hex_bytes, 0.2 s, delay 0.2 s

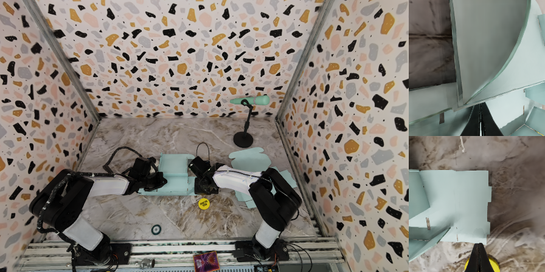R 8 825 384, -14 97 21, 99 14 1, 0. L -182 843 436, 50 77 40, 84 -55 2, 0. Camera 858, 1 75 66, 100 -1 0

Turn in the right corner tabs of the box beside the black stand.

82873D8857FE804805FFF8008008008027F77FBFFF
